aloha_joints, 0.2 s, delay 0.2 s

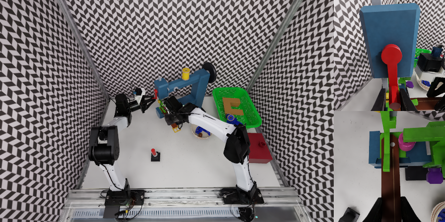R joints 46 120 112 -48 9 16, 396 59 170, 48 26 -83, 45 -89 -2, 29. L joints 0 106 66 41 64 2, 470 160 268, 45 -89 1, -89 -45 -5, 18. Camera -120 72 884, 63 1 -78, -1 -100 -2
[0.009, 1.850, 1.150, 0.723, 1.116, 0.041, 0.20, 0.798, 2.103, 1.947, -0.834, 0.163, 0.280, 0.32]

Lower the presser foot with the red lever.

[0.009, 1.851, 1.149, 0.711, 1.113, 0.043, 0.19, 0.798, 2.103, 1.947, -0.834, 0.163, 0.280, 0.00]
